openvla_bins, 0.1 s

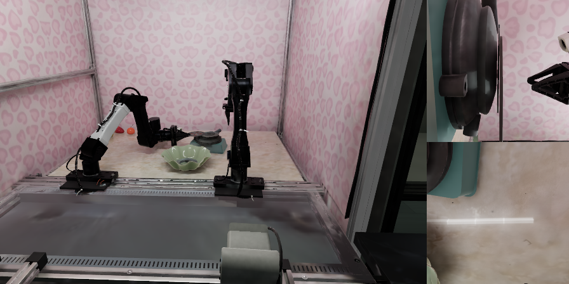R 93 -95 1376, -4 95 32, 100 6 -5, 27. L -134 -37 1475, 100 -3 0, -3 -95 -30, 2. Camera 536, 0 -94 -33

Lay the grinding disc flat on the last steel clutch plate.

128 128 128 128 128 128 74 132 128 129 128 128 128 0
